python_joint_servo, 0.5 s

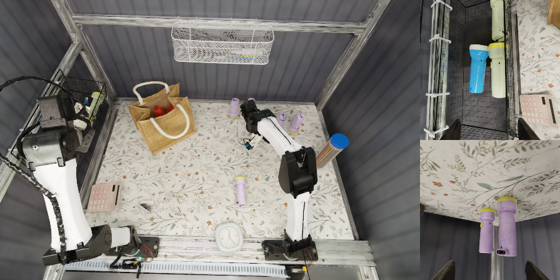R joints 19 124 106 -59 43 -112, 476 -260 131, 38 -59 -72, 82 58 -4, 65. L joints 12 79 117 -86 -22 32, 263 424 407, 54 49 -69, -2 -81 -59, 53. Camera -98 6 968, 53 1 -85, 2 -100 0
right.servo_j([0.324, 2.156, 1.854, -1.030, 0.756, -1.959])
right.gripper.move(0.065)
left.servo_j([0.205, 1.375, 2.044, -1.498, -0.377, 0.561])
left.gripper.move(0.053)

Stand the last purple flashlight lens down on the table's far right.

right.servo_j([0.408, 1.962, 1.563, -1.008, 0.600, -1.979])
right.gripper.move(0.074)
